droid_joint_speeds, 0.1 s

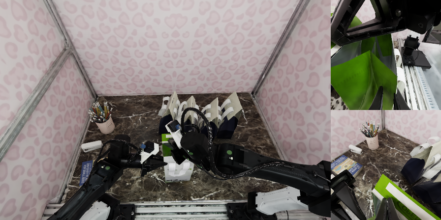R joints 69 76 70 -28 24 14, 204 42 295, 63 58 -51, 67 -74 0, 0. L joints -26 47 29 -9 59 18, 151 71 228, 4 -97 -24, -99 -7 11, 17. Camera -115 56 879, 63 1 -77, -1 -100 -2

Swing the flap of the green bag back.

[0.06, 0.00, 0.20, -0.24, 0.06, 0.03, 1.00, 0.00, 0.00, 0.00, 0.02, -0.01, -0.02, 0.82]
